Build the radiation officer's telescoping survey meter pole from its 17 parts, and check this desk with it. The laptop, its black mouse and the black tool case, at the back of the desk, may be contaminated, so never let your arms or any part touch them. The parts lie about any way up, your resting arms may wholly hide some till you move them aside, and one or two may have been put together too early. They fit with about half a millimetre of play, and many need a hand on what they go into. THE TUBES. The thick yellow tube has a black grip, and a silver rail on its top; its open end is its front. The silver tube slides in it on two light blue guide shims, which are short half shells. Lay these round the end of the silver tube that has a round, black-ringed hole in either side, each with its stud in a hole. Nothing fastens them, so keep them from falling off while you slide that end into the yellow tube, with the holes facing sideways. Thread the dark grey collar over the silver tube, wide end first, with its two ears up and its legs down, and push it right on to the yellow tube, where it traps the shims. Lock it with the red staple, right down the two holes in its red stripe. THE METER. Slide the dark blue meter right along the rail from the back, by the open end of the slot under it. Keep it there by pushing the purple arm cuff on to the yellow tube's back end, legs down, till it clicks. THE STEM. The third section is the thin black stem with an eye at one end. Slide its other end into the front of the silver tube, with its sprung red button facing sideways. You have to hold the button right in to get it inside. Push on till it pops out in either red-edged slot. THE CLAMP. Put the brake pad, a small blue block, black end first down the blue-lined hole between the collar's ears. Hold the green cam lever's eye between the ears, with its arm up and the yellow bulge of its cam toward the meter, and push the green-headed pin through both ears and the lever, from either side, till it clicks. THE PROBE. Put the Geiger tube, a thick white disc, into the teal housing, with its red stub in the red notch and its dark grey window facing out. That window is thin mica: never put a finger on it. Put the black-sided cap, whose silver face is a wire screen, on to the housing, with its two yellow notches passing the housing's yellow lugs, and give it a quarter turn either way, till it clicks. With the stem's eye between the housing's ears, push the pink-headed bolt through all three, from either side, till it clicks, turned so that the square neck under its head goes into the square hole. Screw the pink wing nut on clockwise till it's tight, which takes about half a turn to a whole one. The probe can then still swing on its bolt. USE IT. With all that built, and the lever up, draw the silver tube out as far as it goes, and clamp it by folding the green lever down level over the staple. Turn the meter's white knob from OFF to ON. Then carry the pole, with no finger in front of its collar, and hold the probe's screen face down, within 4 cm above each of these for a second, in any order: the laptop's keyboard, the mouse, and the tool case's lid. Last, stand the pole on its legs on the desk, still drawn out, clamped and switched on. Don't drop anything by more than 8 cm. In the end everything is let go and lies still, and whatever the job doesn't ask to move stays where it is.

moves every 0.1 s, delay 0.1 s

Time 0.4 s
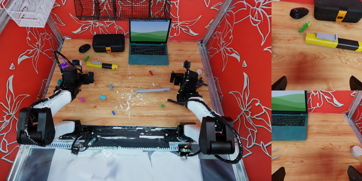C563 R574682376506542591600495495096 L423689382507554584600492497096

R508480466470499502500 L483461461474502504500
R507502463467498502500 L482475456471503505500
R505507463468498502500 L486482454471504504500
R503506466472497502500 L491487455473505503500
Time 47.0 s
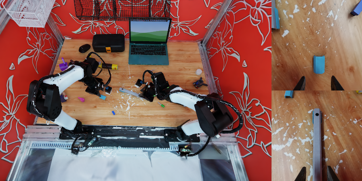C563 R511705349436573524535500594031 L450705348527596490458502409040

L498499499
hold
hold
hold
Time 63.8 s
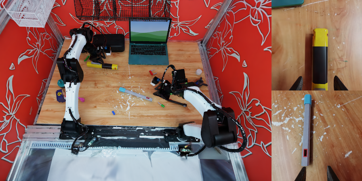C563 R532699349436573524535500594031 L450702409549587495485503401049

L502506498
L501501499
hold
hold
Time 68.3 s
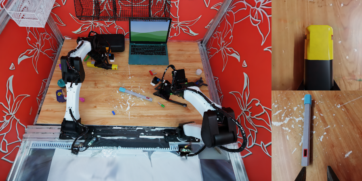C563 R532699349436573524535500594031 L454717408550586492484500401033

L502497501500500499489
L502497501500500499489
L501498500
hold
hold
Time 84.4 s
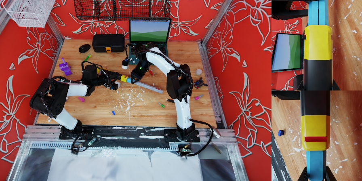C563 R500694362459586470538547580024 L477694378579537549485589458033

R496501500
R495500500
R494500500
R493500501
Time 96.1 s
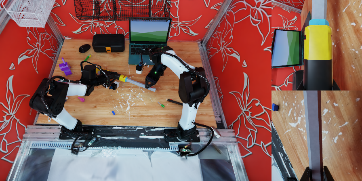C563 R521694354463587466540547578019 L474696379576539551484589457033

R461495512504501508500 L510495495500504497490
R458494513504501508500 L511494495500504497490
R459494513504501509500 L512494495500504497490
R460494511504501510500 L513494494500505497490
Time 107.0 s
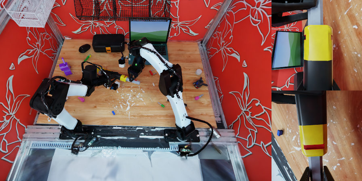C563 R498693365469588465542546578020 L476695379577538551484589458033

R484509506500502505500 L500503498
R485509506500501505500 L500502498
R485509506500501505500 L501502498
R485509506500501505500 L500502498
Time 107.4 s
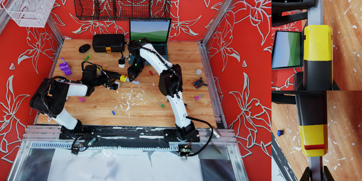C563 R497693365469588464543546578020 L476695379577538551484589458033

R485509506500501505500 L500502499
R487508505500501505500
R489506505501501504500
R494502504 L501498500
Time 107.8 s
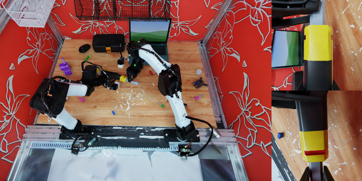C563 R495695365468588464542547577020 L475696379576540551483588456033

R495500502 L503497499
R496500502 L503497499
R496500502 L503497500
R496500502 L503497499
R496500502 L503497499
R497500503 L503497499
R497500503 L503497499
R497500502 L503497499
R497500502 L503497499
R497500502 L503497499
R498500502 L503497499
R498500502 L503497499
R498500502 L503497499
R498499502 L503497499
R498499502 L503497499
R498499502 L502497499
R498499501 L502498499
R497499501 L501499499501500500490
R498499502 L500500500
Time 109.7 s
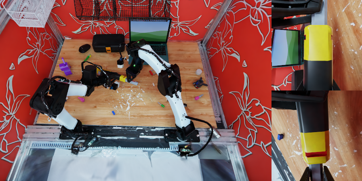C563 R494695365467587464542548577020 L475696379576540552483588456033

R498499502
R498500502
R498499502
R498500502
R498500502
R498499502
R498499502
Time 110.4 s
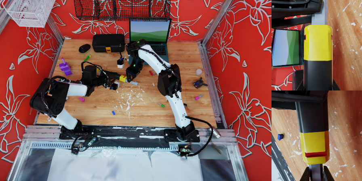C563 R494695365467587464542548577020 L475696379576539552484589457033

R498499502
R498499502
R498499502
R498499502
R498499501
R498499502
R497500502
R496501502502500500500
R496501502502500500514
R497501503502501500514
R500500499500499499509 L497502501
R500498495 L495502503498498501490
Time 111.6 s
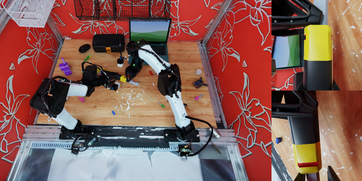C563 R494696367465588467544547577032 L476696378577538551483589458033

R500498495500497499500 L495502502498498501490
R500497495500497500500 L496502503498498500490
R503487500507497504500 L496501503
R507479504514497508500 L496501503
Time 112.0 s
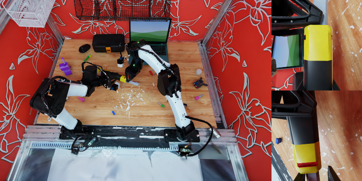C563 R493697367465588467545547576033 L476696378577539551483589458033

R515471507520500510511 L497501502
R522462511525503511511 L498499503
R532465510522511506506 L497500504
R543474510516518501500 L495500505500496501490
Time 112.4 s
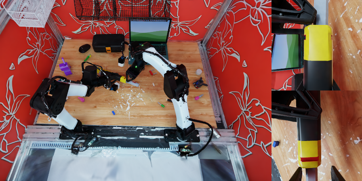C563 R494693368456588481541539583043 L476696377578539549483589457033

R549487508509524495500 L495500506500496501490
R551495505505527493500 L496500505500496501490
R552498501503529491500 L497500505500497502490
R553496499502530491500 L497500504500497501490
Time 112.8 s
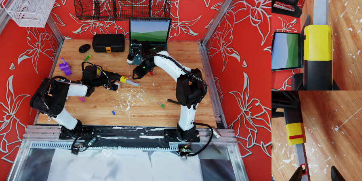C563 R505691370454589499558531576043 L476696378578539549483588457033

R554494499502530491500 L497500503
R555495499502530492500 L498501501
R556497497501530491500
R556499496501530491500
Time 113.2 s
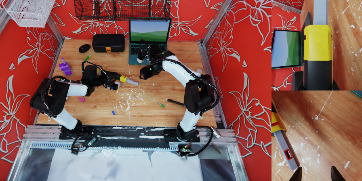C563 R517691370459590513577527557043 L475696379576539551484588456033

R556498495501531490500
R557499494501531490500
R557499494501531490500
R557499493501531490500
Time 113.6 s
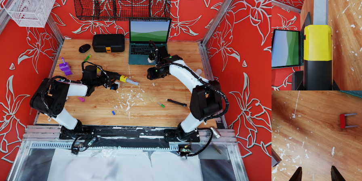C563 R529691369469592524591522534043 L475696379576539551484588456033

R558500492500531490500
R558500491500531490500
R559500491500531490500
R558501489500531490500
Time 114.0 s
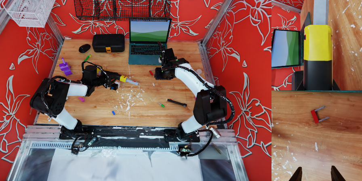C563 R541692369481593532598518507043 L475696379576539551484588456033

R558501488500531490500
R558501487500531490500
R558500487500531490500
R558500487500530489500
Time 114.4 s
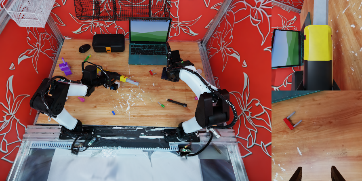C563 R554693369494593536597514479043 L475696379576539551484588456033

R558500486500530489500
R558500484500531489500
R558499483500531489500
R557498483499531489500
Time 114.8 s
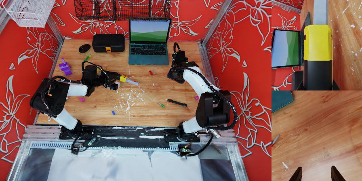C563 R566695369509593537588510453043 L475696379576539551484588456033

R557498482499531489500
R557500481498531489500
R543501481497523490500
R540502481496521490500
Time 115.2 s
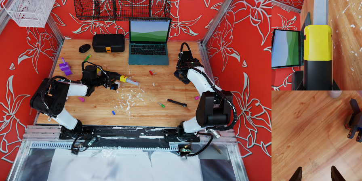C563 R578695368522591535572509431043 L475696379576539551484588456033

R538501482496519490500
R540500482495520490500
R533499482495516491500
R529496483496513492500
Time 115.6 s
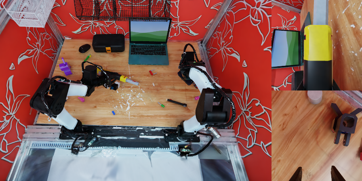C563 R585697368530590530560507420043 L475696379576539551484588456033

R527494483496512492500
R528493484496512492500
R526494484495511491500
R525494483495511492500
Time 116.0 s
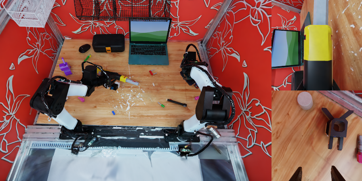C563 R589697368534590528552507415043 L475696379576540551484588456033

R525494482495510492500
R525494482495510492500
R522494482494509492500
R519494483494507492500
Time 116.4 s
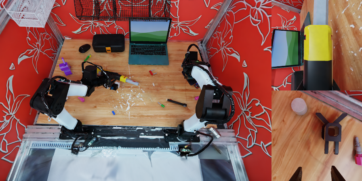C563 R592697367537589526546507412043 L475697379576540551484588456033

R517493482494505493500
R516493481494504493500
R515493481494504493500
R514493482494503493500
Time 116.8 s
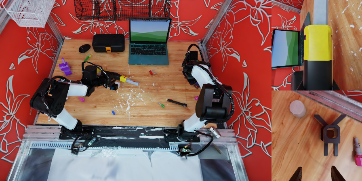C563 R592698368538589526544507411043 L475697379576540551484588456033

R514493482494503493500
R513493483494503494500
R509494486495502495500
R505494490497501497500
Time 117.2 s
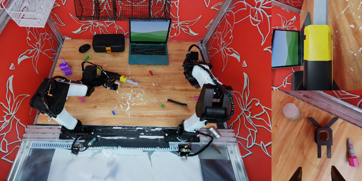C563 R595697365542588521542502409043 L475697379576540551484588456033

R502495495
R500497498
hold
hold
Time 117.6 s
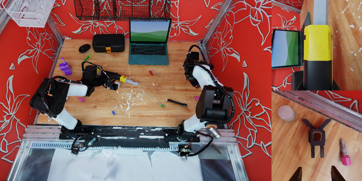C563 R596696363544588519541499409043 L475697379576540551484588456033

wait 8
R504510503
R507519504
R510525503501499501500
R507527500
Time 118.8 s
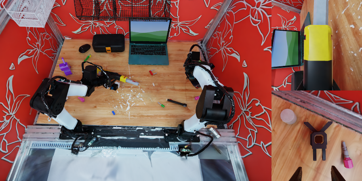C563 R598696364545587522540502409043 L475696379576540551484588456033

R504527500497498501500
R503524502498498501500
R503524501498498501500
R503523498497498501500
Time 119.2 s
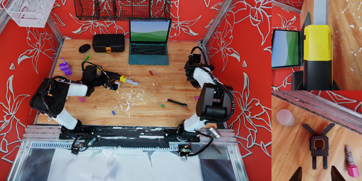C563 R600701365544587523541503409043 L475696379576540551484588456033

R502521498497498501500
R501521498497499502500
R501521497497499502500
R501521496496499502500
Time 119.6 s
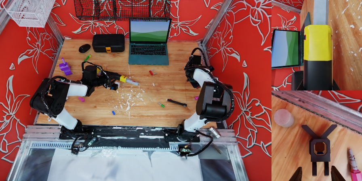C563 R601704366544586524541504409043 L475696379576540551484588456033

R500519495496499501500
R500516495496499501500
R499515495496499501500
R499514494496499501500
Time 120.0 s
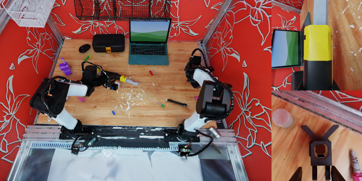C563 R601705366544586524541504409043 L475696379576540551484588456033

R499514494496499501500
R499514493496499501500
R499512494496499501500
R499507496
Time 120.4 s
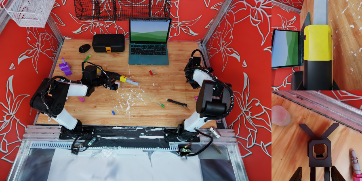C563 R601707365544587522542502409043 L475696379576540551484588456033

R500503499
R500501500
hold
R500500500500500500479
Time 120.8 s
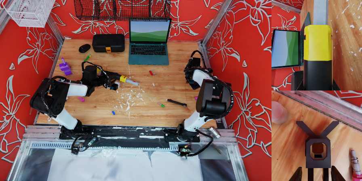C563 R601708365543588521542501409043 L475696379576540551484588456033

R500500500500500500479
R500500500500500500488
R500500500500501500494
R500500500500501500495
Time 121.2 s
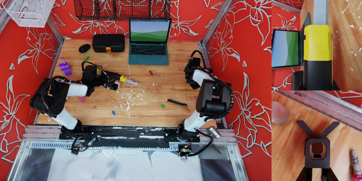C563 R601708365543588521543501410028 L475696379576540551484588456033

R500500500500500500495
R500500500500500500504
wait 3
R499485499 L503494501496496495490
R498471499500500501500 L505489502492492489490
R486462500501499506500 L505486504489489486490
R475455503504497510500 L505484505489487485490
R470457503506496512500 L503485507491487487490
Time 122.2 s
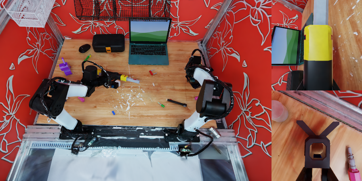C563 R600704364540589519543500410028 L477695378577538552494585448033

R462462500505495514500 L502484508491486487490
R457467499504495517500 L502484508491486487490
R458469499504495517500 L502485508492486487490
R457467500505495517500 L502484509492486487490
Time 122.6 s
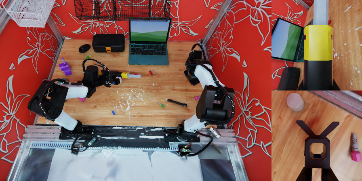C563 R590696365527593524546509412028 L478691378576535555509578438033

R455465500506495518500 L502484509492485486490
R457465500506495517500 L501483509493486487490
R456464500507495518500 L500485509496489490490
R455464499507495518500 L498488509499491494490
